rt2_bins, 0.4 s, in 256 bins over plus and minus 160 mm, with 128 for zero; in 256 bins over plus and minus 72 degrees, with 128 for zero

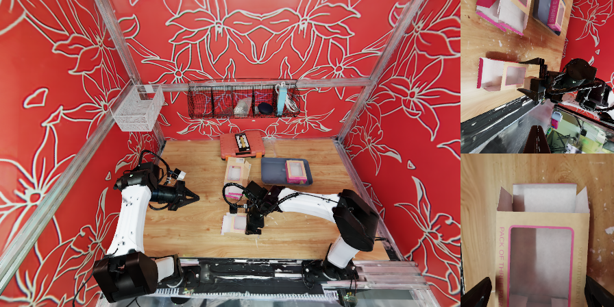R 183 2 60, -4 40 -92, 99 -11 -9, 93. L 208 197 251, 14 -81 -57, 12 -55 82, 0. Camera -135 55 868, 67 1 -74, -3 -100 -4

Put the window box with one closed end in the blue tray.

0 127 129 123 127 122 128 0 128 128 128 128 128 128 255
